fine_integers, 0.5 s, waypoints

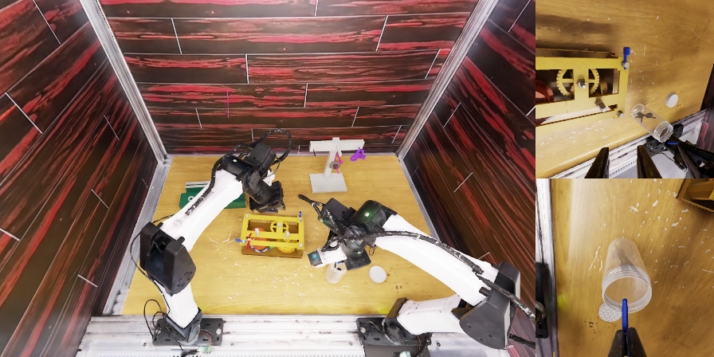R 159 -159 170, 6 -6 -100, 97 22 4, 5. L 297 31 225, 6 -50 -86, 3 -86 51, 19. Camera -124 62 885, 63 0 -77, 0 -100 -1
15892,-15925,16955,19070,23877,-187,501,29735,3136,22497,26107,573,673,1883

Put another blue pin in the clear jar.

16292,-15926,14555,19031,23951,-101,0,28742,6638,19997,26142,5217,-500,1934
